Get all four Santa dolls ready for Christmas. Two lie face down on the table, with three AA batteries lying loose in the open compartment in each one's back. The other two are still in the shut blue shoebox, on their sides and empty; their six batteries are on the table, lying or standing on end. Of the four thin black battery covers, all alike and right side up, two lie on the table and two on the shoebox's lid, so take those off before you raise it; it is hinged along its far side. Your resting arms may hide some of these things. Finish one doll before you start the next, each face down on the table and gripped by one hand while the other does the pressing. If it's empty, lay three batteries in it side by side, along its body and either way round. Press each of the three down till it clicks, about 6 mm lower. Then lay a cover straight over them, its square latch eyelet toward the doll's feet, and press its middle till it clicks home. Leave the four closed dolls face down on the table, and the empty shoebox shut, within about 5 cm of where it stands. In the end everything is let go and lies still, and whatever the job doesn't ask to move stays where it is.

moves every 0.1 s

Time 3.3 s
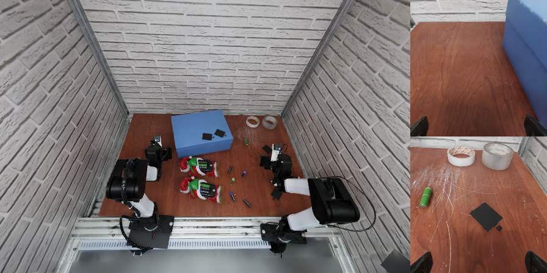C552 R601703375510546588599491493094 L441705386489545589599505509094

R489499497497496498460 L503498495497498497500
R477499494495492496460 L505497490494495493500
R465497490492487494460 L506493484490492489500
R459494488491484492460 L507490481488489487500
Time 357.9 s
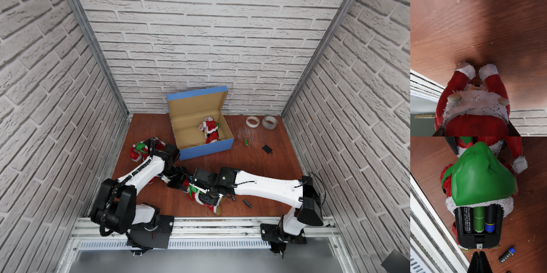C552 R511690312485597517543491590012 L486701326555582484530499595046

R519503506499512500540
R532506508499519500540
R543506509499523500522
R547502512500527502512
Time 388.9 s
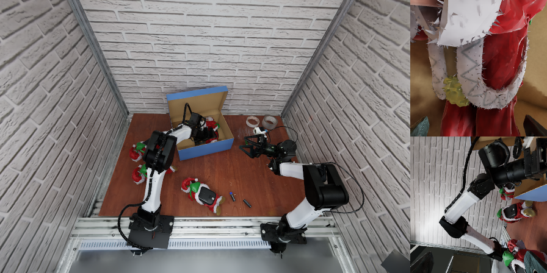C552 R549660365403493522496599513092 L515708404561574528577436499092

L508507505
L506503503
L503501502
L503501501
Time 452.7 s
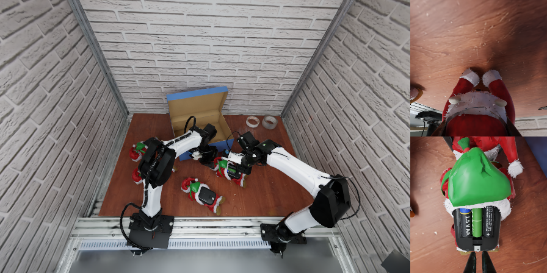C552 R547689346478596517534492594007 L520701356544588485534499594048

R502502499498500496495
R500502500498500497495
R500502500498500497500
hold
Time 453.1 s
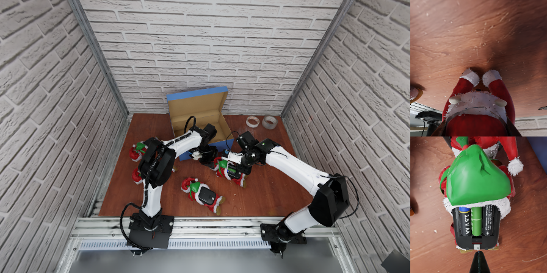C552 R547689346480597516534492594000 L520701356544588485534499594048

R501502499
R501501499499500499506
hold
hold
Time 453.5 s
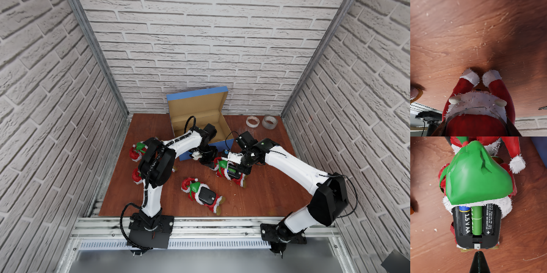C552 R548690346481597515534492594000 L520701356544588485534499594048

hold
R494501500502499504514
R488503499503499509507
R484505497505499512500
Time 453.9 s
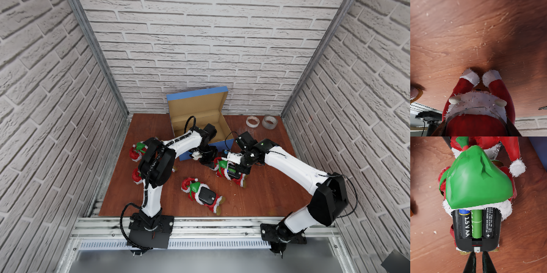C552 R547691346479597516534492594007 L520701356544588485534499594048

R481505495505499516500
R478500497507499518500
R476497500508499519500
R480501502506499515500
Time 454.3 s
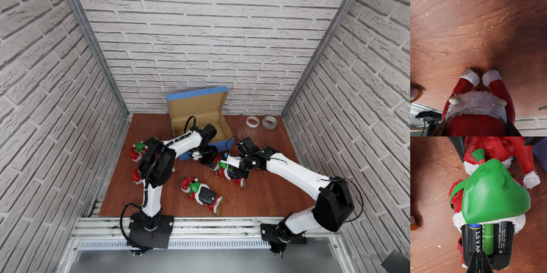C552 R543694344468593520535492593004 L520701356544588485534499594048

R484505503505499511500
R489503503503499508500
R492501501502499506500
R493503500501499505500
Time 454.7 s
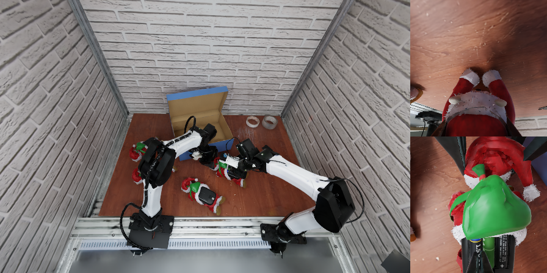C552 R540695346464590522535491593004 L520701356544588485534499594048

R494508499501499504500
R495511499500499503500
R496513498500499503500
R499513500499500502500
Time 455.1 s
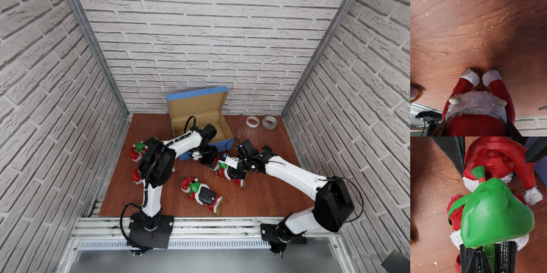C552 R540697346463590523535491593004 L520701356544588485534499594048

R502515500499501501500
R505525501498501498500
R509537501497502495500
R512549501496502492500
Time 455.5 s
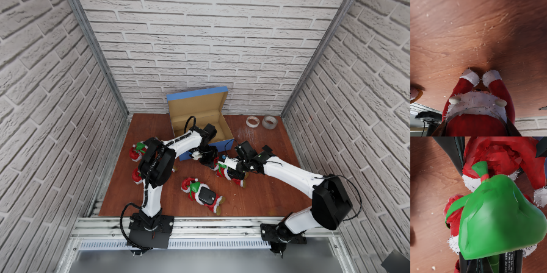C552 R539699346463590522535492593004 L520701357544589485534499594048

R516558500495503490500
R517557498494503490500
R518552497495503490500 L503499498
R513532493495501493500 L504498497
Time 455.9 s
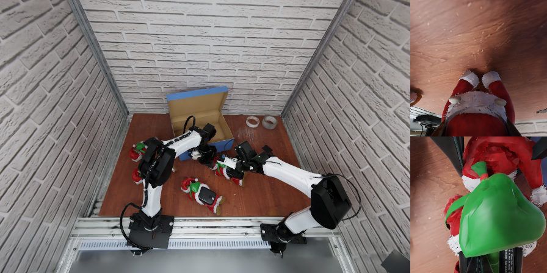C552 R538700348461589524535490593004 L518702358542590487533498594048

R507511491497500497500 L505498496498501498500
R505491489498499499500 L505498496498501498500
R504475487498499501500 L505498496498501498500
R505471489 L504499496
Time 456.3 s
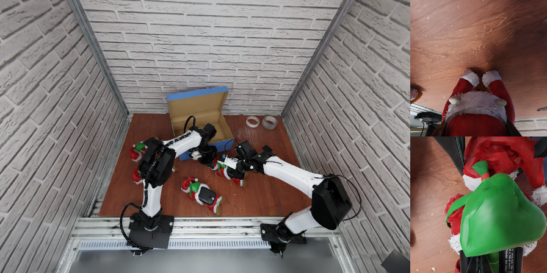C552 R539698346462590522535492593004 L520701357545588485534499594048

R504470491 L502500499
R504480498 L498502503
R506491503 L496502506
R506498508 L496502506502499502500
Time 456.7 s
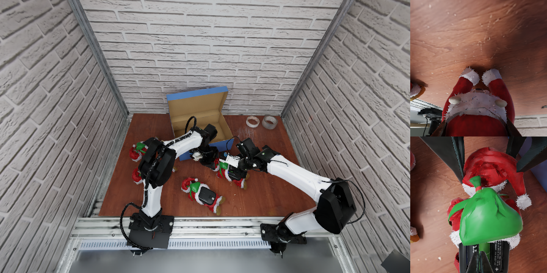C552 R540693346462590522536492593004 L521701355545587483535500594048

R504500511 L496502506502499502500
R501505509 L496502506
R498507506500498502500 L497502505
R495508504501498503500 L497502505
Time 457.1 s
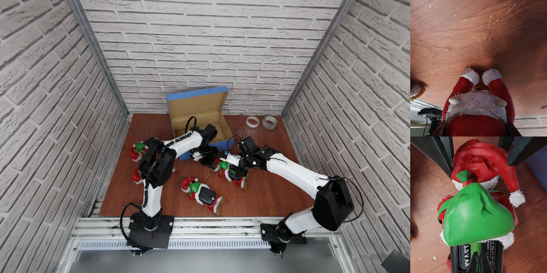C552 R541694348464591522536492593004 L521701355545587483535501594048

R494510503502498503500 L497502504
R495511502501498503500 L497502504
R496513501500498503500 L498502504
R500514501500499501500 L498501503
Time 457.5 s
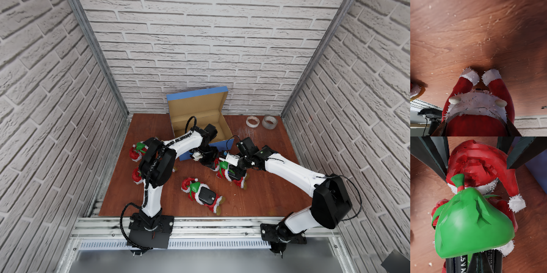C552 R540696349463590523536492593004 L521701355545588483535501594048

R503515501499499500500 L498501503
R507526501498500498500 L499501503
R511539502497501495500 L499501503
R515552501496502492500 L500500502
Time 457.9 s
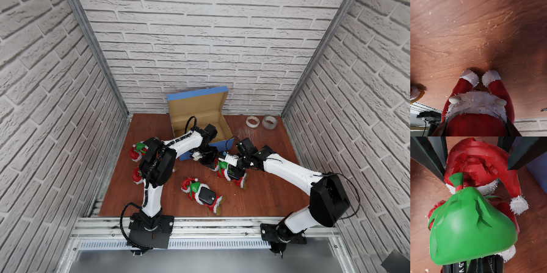C552 R539698350461589523536491593004 L520702356543589484534500594048

R519563500494502488500 L501498501
R521560496493502488500 L502497500
R522555492492502487500 L503497498
R524555489491502487500 L504497497
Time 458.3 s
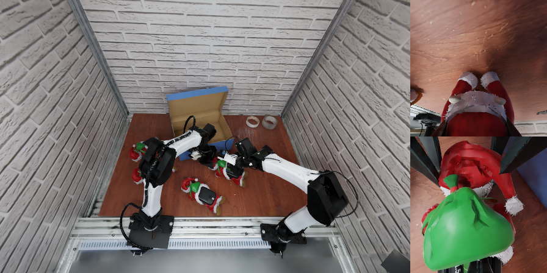C552 R538699353459587526536489593003 L518702357543589485532501595048

R519534485492501491500 L504497496500502498500
R513514483494499495500 L504497496
R510493481495498497500 L504497496
R508476480495498499500 L504497496
R509472482496498499500 L503498496
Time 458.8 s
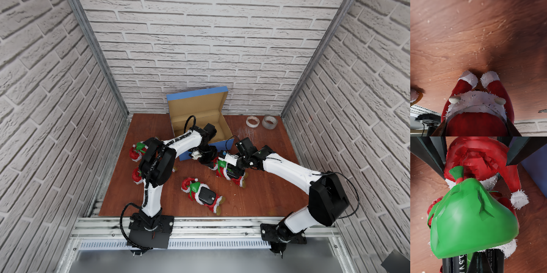C552 R540697350462590523536491593003 L519702357543589485534499594048

R507471487 L502499497
R506480496 L502499497
R507491502500499501500 L501499497
R506498507 L501499497
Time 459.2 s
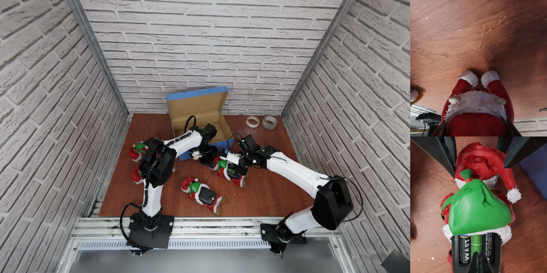C552 R541692349463590522536492593003 L520702357543589485535499594048

R504501511 L500500498
R501504509500499503500
R498507506500498503500 L499500499
R495507505501498503500 L498500499
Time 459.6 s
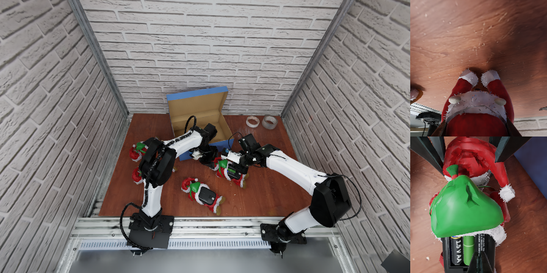C552 R542694351463591522537492593003 L520701357544588485535499594048

R494509503502497503500 L498500499
R495512502501497503500 L498501499
R496513501501498503500
R500515501500499501500
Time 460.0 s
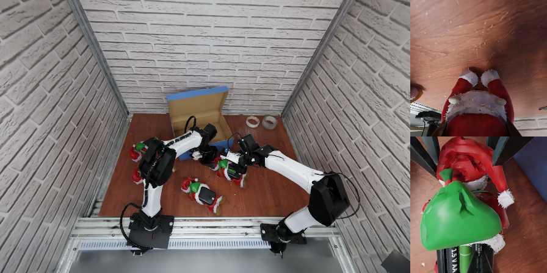C552 R542696352463590523536492593003 L520701356544588485534499594048

R503515501499499500500
R507527503498500497500
R510539503497501495500
R510534502498501495500
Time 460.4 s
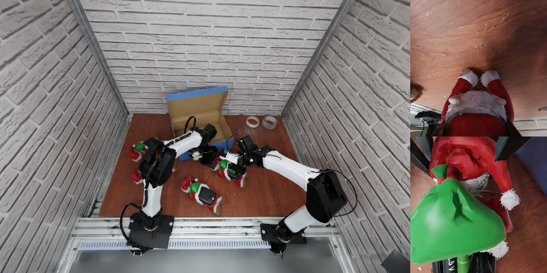C552 R541699353463590522536492593003 L520702357544588485533500594048

R513545502497501493500
R517559502495502490500
R518560501495502490500
R518555500495502490500 L501498499
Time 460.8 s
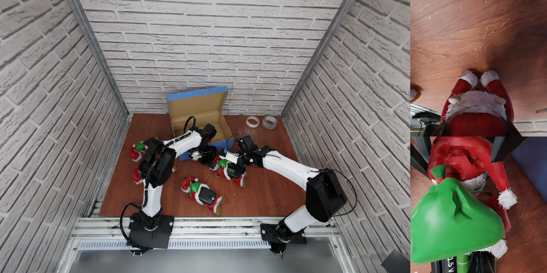C552 R541699354461589523536492593004 L519702357544589485531500595048

R518555498495502489500 L502498498
R513534496497501493500 L502498498501503499500
R506513493498499497500 L502498498
R504492491499499500500 L502498498
R502475489499498502500 L502498499
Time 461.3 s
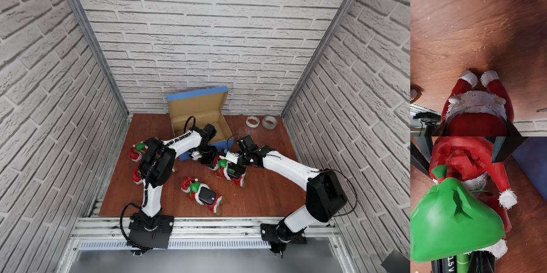C552 R541699353461590522536492593004 L519702357544589485533499594048

R505471491 L501499498
R506469494501500501500 L500500499
R508477491500500497500 L499501501498497501500
R510487487497500492500 L498501501498496501500
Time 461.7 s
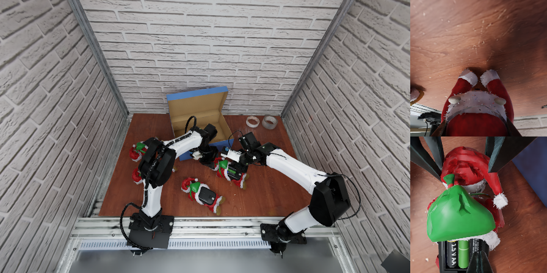C552 R542692352463590521536493593004 L520701356544588485537498593048

R511493486496500489500 L498501502498496501500
R509495488498500492500 L498501502498497501500
R509498490497500492500 L498501502499497501500
R511500490497501492500 L498501502
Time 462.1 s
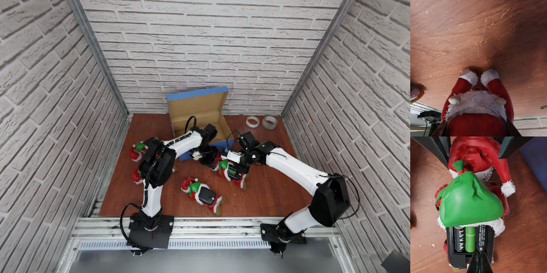C552 R544690349471594518535492594004 L520701356545588484535499593048

R509498491497501491500 L498501503
R509499491497501491500 L498501503
R509501491496502491500 L499501502
R508502494497502494500 L499501502
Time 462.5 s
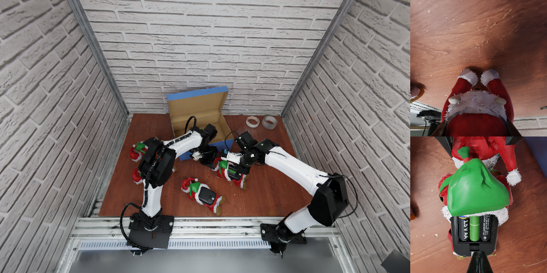C552 R546690346479596516534492594004 L520701356544588484535500594048

R506502496498501496500 L499501502
R504501498 L499501502
R502500499 L499501502
L499501502
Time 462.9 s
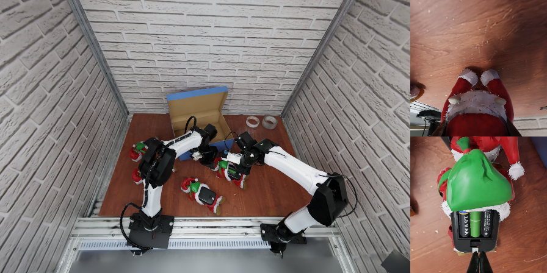C552 R547690346481597515535492593004 L520701356544588484535500594048

L499501502
L500501502
L500501502
L499501502
L500501502
hold
L500501502
hold
R498502501501501504500
R496503503503501508500
R494506502504501512500
R492506501505501516500
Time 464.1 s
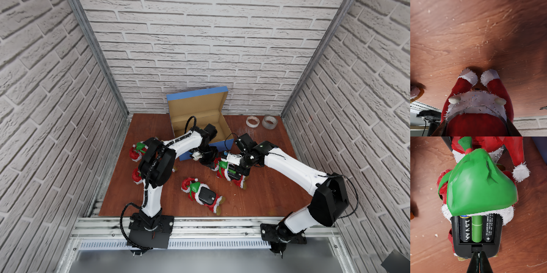C552 R546693345478596516535492593004 L520701356544588484534500594048

R489501502506501518500
R487498505507501519500
R488501506506501515500
R490506506504500511500
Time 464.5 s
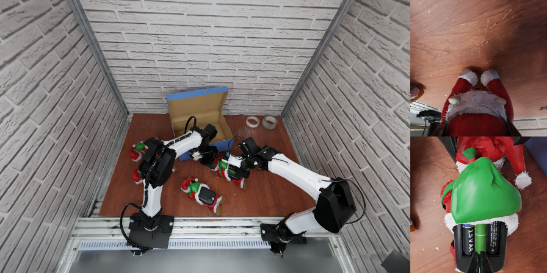C552 R544695346466592520537493593004 L520701356544588484534500594048

R491508505503500508500
R493509503502500506500
R495512502501500505500
R495514501500500504500
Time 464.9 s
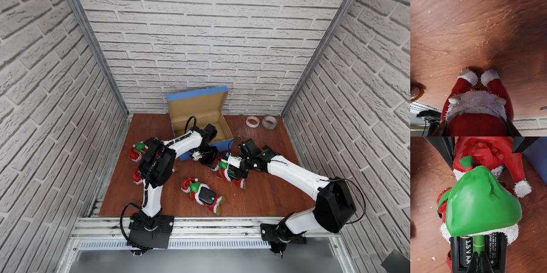C552 R542696347463590523537492592004 L520701356544588484534500594048

R499516501499500502500
R502517501498501501500
R507527501498502498500
R510536501497502496500
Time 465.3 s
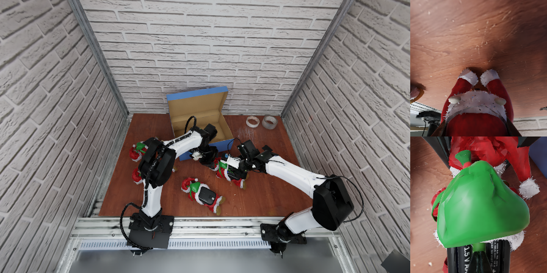C552 R542699347463590523537492592004 L520701356544589485534499594048

R514549501495503493500
R518561500494503490500
R519559498494503489500 L502498498
R520556496493503489500 L503498497
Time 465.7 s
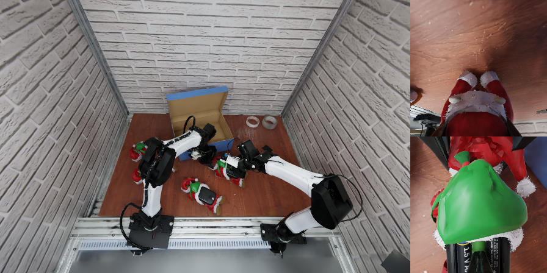C552 R541700349460588525537491592004 L518702358543589486533499595048

R515535492494502492500 L504498496
R510515489496500496500 L505498495
R508495488497500498500 L505498495
R506477486497499500500 L504498495
R508472488 L504499495
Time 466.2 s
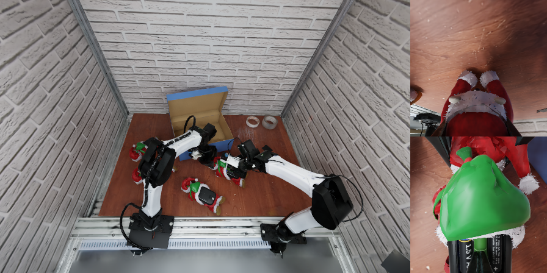C552 R542698348462590523538493592004 L519701357543589486533499594048

R508469491 L502500496
R508477493498500496500 L500500498
R510488491495500491500 L498501499
R511494491494501489500 L497501499
